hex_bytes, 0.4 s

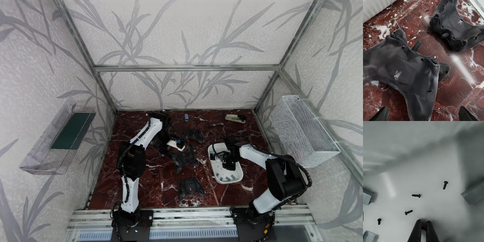R 270 895 350, -13 99 1, 22 2 98, 4. L -39 780 389, 44 83 -33, -54 -5 -84, 76. Camera 912, 0 79 62, 100 0 0

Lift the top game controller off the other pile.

8167F48048318007E0D338008008008008008002CF
